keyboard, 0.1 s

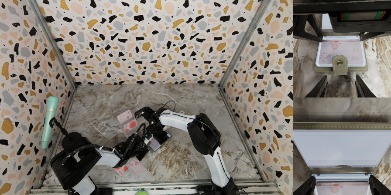R 75 876 428, 1 100 -1, 67 -1 -74, 84. L 9 864 366, 54 69 48, 67 0 -74, 44. Camera 893, 1 76 65, 100 -2 0

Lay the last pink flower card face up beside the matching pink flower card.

R> d1 r3 w1 k2 j2 x1
